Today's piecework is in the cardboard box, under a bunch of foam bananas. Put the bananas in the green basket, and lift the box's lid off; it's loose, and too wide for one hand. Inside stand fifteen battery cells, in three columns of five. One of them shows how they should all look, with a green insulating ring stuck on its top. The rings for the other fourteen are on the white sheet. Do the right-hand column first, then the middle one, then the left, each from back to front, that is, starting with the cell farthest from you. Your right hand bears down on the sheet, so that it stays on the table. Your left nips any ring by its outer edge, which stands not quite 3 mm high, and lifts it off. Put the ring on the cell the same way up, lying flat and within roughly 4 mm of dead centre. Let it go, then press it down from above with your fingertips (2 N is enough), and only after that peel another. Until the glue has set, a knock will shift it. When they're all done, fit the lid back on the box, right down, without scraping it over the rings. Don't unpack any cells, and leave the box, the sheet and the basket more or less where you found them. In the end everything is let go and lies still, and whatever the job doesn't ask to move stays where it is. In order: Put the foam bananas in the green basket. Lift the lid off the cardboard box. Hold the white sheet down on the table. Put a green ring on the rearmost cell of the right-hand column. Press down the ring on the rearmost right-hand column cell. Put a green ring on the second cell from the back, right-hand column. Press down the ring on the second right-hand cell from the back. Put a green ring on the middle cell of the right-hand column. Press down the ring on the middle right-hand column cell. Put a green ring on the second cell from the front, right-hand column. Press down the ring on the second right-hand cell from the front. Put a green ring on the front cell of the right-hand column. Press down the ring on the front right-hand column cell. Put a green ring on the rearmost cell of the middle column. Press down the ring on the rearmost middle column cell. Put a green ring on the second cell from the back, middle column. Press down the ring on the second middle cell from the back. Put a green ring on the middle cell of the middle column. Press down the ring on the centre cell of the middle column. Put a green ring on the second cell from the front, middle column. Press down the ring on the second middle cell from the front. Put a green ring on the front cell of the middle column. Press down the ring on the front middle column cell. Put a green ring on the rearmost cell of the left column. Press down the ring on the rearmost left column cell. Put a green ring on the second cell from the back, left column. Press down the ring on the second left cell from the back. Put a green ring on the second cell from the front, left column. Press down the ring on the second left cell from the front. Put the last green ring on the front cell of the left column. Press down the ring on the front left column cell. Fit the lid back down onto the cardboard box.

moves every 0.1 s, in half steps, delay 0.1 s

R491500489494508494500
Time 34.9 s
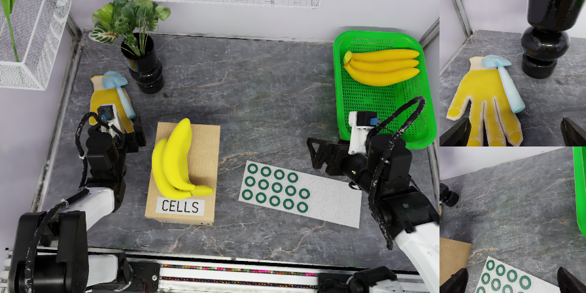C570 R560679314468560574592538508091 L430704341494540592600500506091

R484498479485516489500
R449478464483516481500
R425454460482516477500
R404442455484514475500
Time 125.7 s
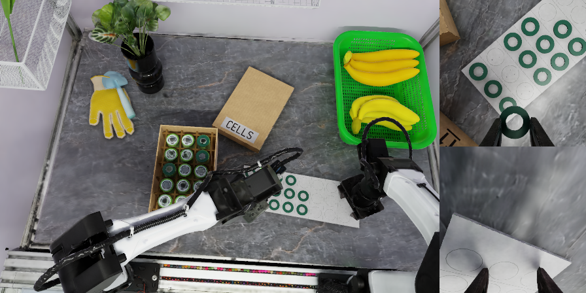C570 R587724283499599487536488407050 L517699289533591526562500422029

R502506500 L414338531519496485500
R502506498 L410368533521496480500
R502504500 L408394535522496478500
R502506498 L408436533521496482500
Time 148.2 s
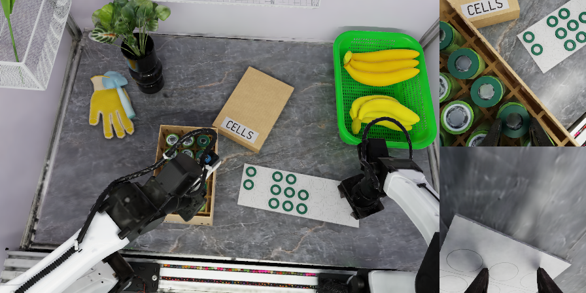C570 R587724284499599488536489407050 L486687289537587534569499428033

R500504496 L507480508506500496500
R500504496 L507478508506500494500
R500504496 L508476505506500494500
R500504496 L508476505506500494500
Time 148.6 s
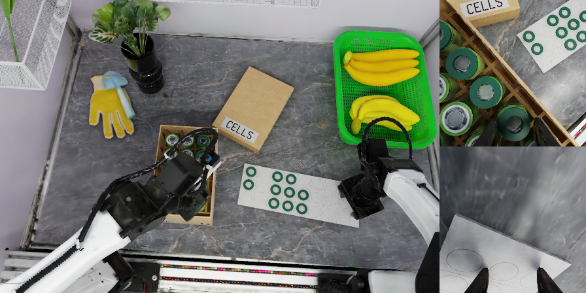C570 R587724284499599488536489407050 L486688289536587533569499428037

R500504496 L507476508506500494500
R500504496 L504446504513500485500
R500504496 L502422500520500478500
R500504496 L498432498519500481500
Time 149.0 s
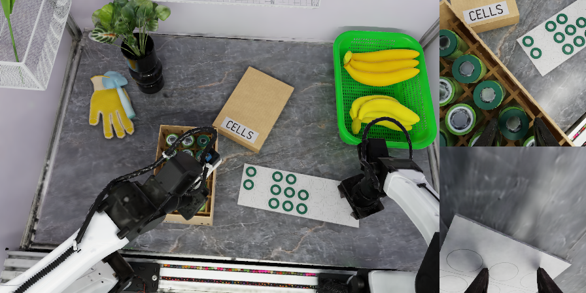C570 R587724284499599488536489407050 L487684289539585536569499428037

R500504496 L498458498511500489500
R500504496 L498492498502500498480
R500504496 L500506500498500502480
R500504496 L500506500498500502489
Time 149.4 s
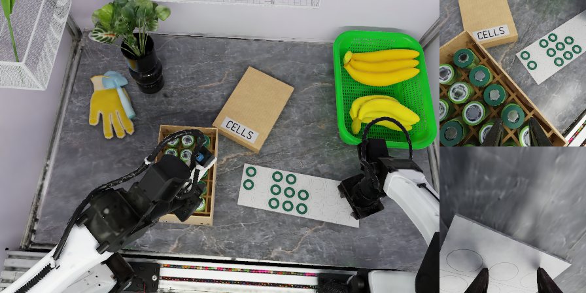C570 R587724284499599488536489407050 L487677289545579542569499428018

R500504496 L500506500
R500504496 L500504500
R500504496
R500504496 L498520498494500506500
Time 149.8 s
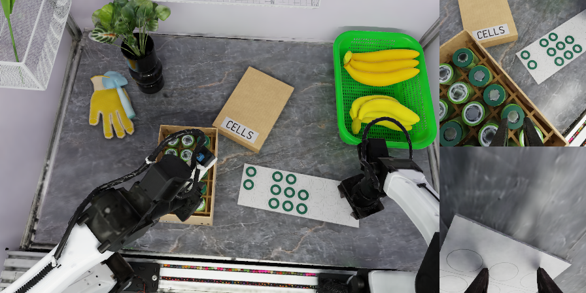C570 R587724284499599488536489407050 L487677289545579541569499428017

R500504496 L496538496489500511500
R500504496 L494550494487500515500
R500504496 L491556493485500515500
R500504496 L491550491487500513500
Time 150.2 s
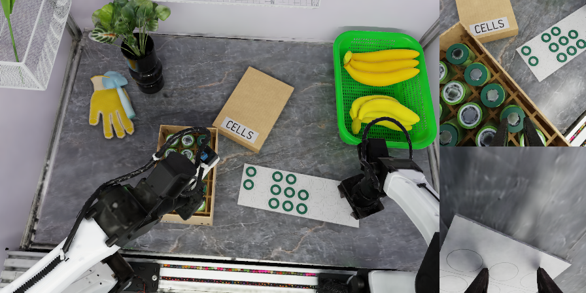C570 R587724284499599488536489407050 L487680290542582538569499428017

R500504496 L489544491489500511500
R500504496 L491536491491500509500
R500504496 L491530491493500509500
R500504496 L489532491493500509500
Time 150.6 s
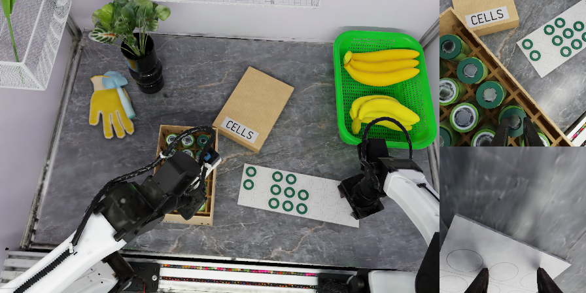C570 R587724284499599488536489407050 L487684289539585536569499428017

R500504496 L489534491491500509500
R500504496 L489532491493500509500
R500504496 L489528491492500507500
R500504496 L489524491494500506500
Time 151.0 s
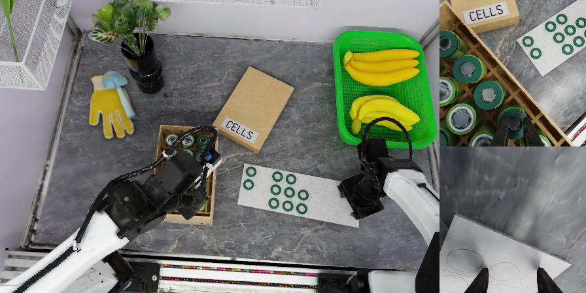C570 R587724284499599488536489407050 L487686289537586534569499428017

R500504496 L489522491494500506500
R500504496 L489522491494500506500
R500504496 L491522491494500504500
R500504496 L491518493496500504500
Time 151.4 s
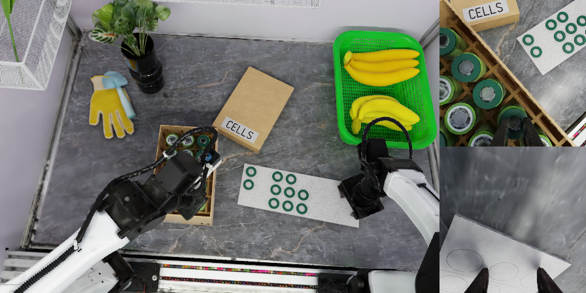C570 R587724284499599488536489407050 L486687289536587533569499428017

R500504496 L494510494
R500504496 L494512494
R500504496 L494512494
R500504496 L494512494
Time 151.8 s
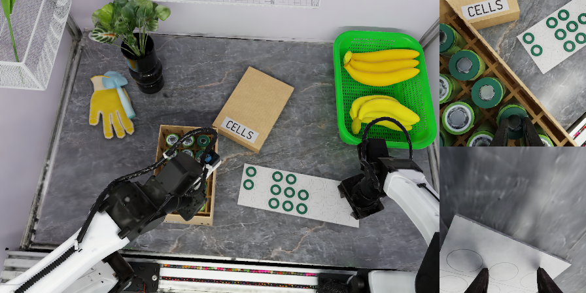C570 R587724284499599488536489407050 L486687289537587534569499428017

R500504496 L496512494496500504500
R500504496 L496512494494500504500
R500504496 L494510494494500504500
R500504496 L494512494494500504500
R500504496 L494512494494500506500
R500504496 L494512496496500506500
R500504496 L494510496496500506500
R500504496 L500486502504500498500
R500504496 L509460509511498489500
R500504496 L507440508515498485500
R500504496 L504422506520498478500
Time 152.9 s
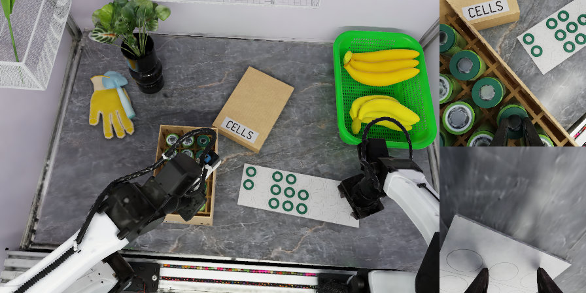C570 R587724284499599488536489407050 L486686289537586535569499428017

R500504496 L507410508519492481521
R500504496 L509402513517486483521
R500504496 L561418533511478483511
R500504496 L608440548509470483500
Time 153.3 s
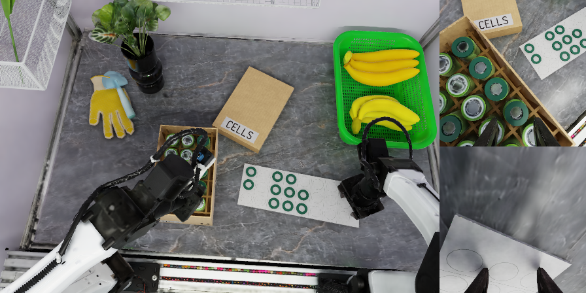C570 R587724284499599488536489407050 L486677290540581542573499432037

R500504496 L649466555505468484500
R500504496 L667476563505464484500
R500504496 L663490566506458475500
R500504496 L661494566510452467500
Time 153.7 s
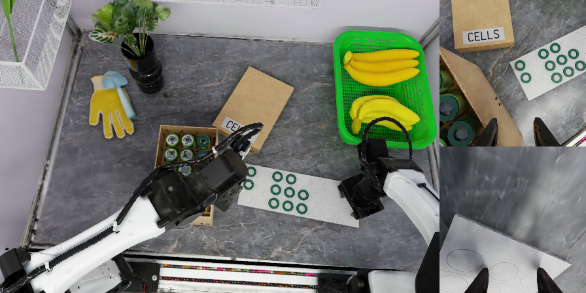C570 R587724284499599488536489407050 L506681295533585541579499439037

R500504496 L616538549510452467500
R500504496 L577574534506452471500
R500504496 L535588517504458476500
R500504496 L515594511505464482500
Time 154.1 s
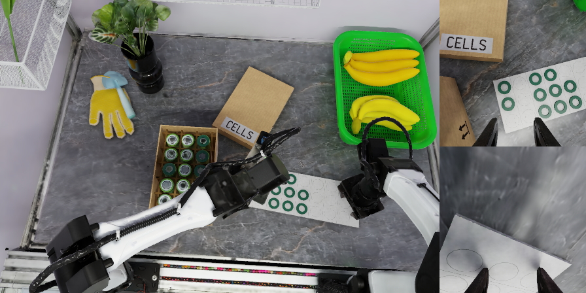C570 R587724284499599488536489407050 L520697299527584547591494459037

R500504496 L511584507503472488500
R500504496 L513574507503480492500
R500504496 L521556508504488496500
R500504496 L521548506504494500500
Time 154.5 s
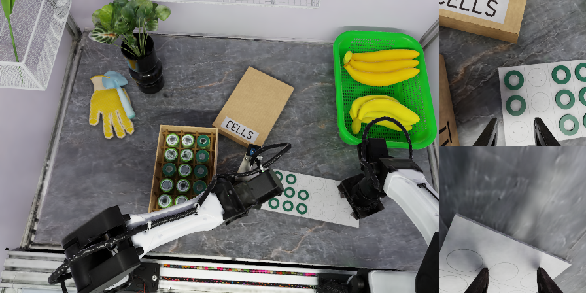C570 R587724284499599488536489407050 L516712298520586547595495469037

R500504496 L523532506504496500500
R500504496 L521522506504498500500
R500504496 L521508506
R500504496 L521496506506500498500
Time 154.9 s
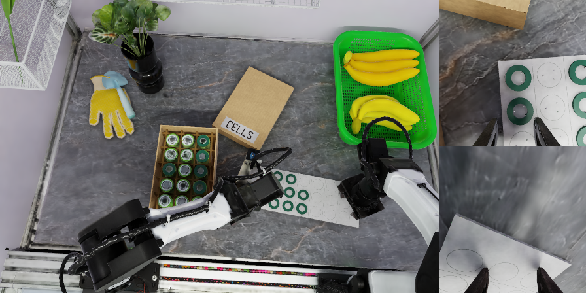C570 R587724284499599488536489407050 L516720298515588545596498471037

R500504496 L521490506506500496500
R500504496 L521488506508500495500
R500504496 L521488506508500495500
R500504496 L521488506508500495500
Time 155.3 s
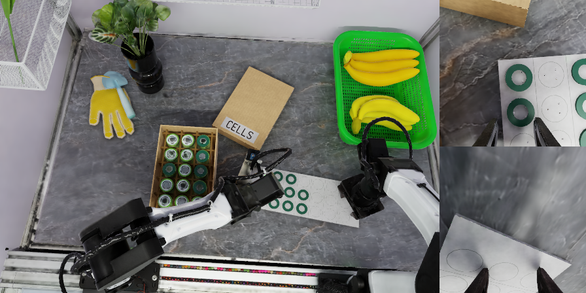C570 R587724284499599488536489407050 L516721298515588545596498471037

R500504496 L521488506506500496500
R500504496 L517488509504500496500
R500504496 L515488509504500496500
R500504496 L508490505
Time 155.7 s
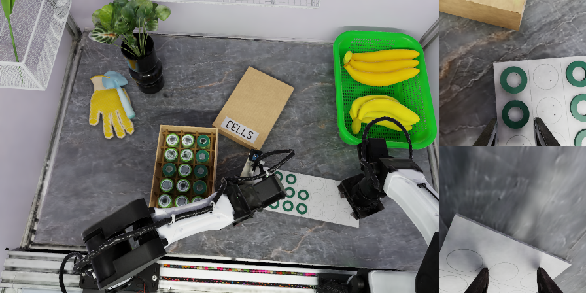C570 R587724284499599488536489407050 L518720298516587547596498471037

R500504496 L502496502
R500504496
R500504496
R500504496 L500508500498500502500
R500504496 L498516500
R500504496 L498522500496500504500
